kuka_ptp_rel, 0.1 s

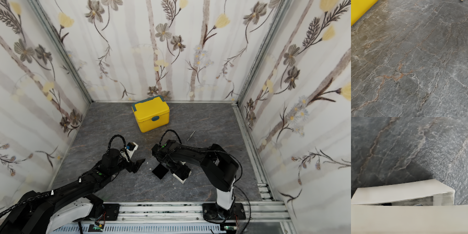R joints 54 106 71 -70 11 98, 178 -104 48, 0 -32 -95, -67 -70 24, 72. L joints -26 61 14 16 11 5, 256 136 82, 65 -56 -52, -64 -76 1, 87. Camera -130 -58 888, 64 -1 -77, -1 -100 1

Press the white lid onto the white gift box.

R: PTP_REL {A1 -0.91, A2 -1.35, A3 -1.57, A4 1.46, A5 -0.85, A6 -1.09}
R: GRIP(69.4)
L: GRIP(87.7)
